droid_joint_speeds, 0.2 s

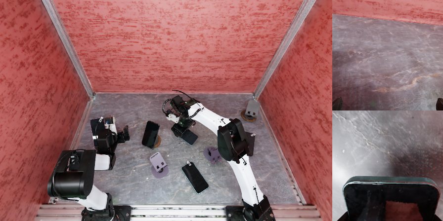R joints 34 135 116 -63 -1 -16, 408 -29 55, 12 7 -99, 77 -64 5, 72. L joints 2 90 21 48 2 -5, 389 311 105, 94 -1 -35, 3 -99 10, 95. Camera -120 54 881, 63 0 -78, 0 -100 0

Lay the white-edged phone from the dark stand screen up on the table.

[0.00, 0.08, 0.01, -0.06, 0.01, 0.00, 0.52, 0.00, 0.00, 0.00, 0.00, 0.00, 0.00, 0.00]
